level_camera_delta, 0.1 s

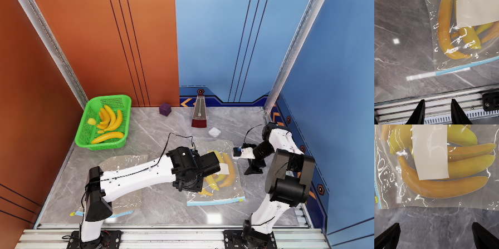R 263 785 428, -42 91 0, -3 -2 100, 92. L 5 703 293, 4 98 20, 98 0 -19, 34. Camera 880, 0 76 65, 100 0 0

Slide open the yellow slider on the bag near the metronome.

R517524498497499497501 L498497500501500500499
